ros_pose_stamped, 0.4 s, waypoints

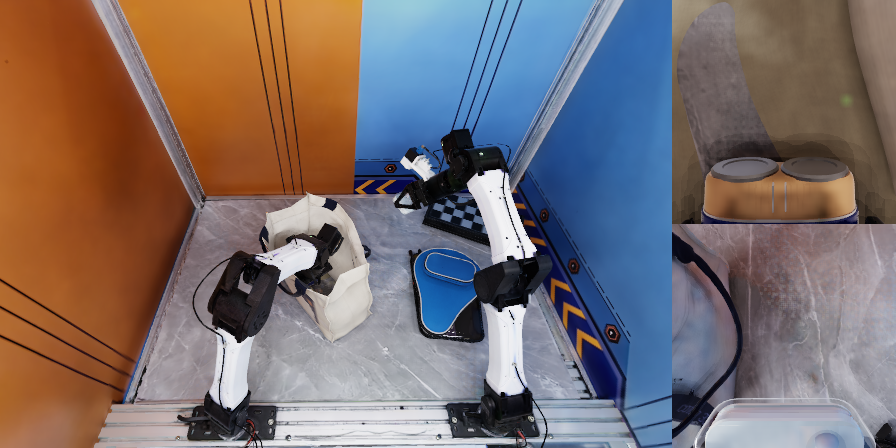R 465 -132 273, 27 61 -74, 63 -70 -35, 67. L 395 149 22, 32 21 -92, 59 -81 2, 70. Camera -136 55 879, 65 0 -76, -1 -100 -1
right_pose: {position: {x: 0.4649, y: -0.1321, z: 0.2730}, orientation: {x: -0.890, y: -0.281, z: -0.237, w: 0.271}}
right_gripper: {position: 0.0666}
left_pose: {position: {x: 0.3950, y: 0.1486, z: 0.0216}, orientation: {x: -0.932, y: -0.305, z: -0.190, w: 0.052}}
left_gripper: {position: 0.0703}

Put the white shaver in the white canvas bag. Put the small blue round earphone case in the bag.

right_gripper: {position: 0.0612}
left_pose: {position: {x: 0.3944, y: 0.1476, z: 0.0280}, orientation: {x: -0.932, y: -0.306, z: -0.191, w: 0.049}}
left_gripper: {position: 0.0705}
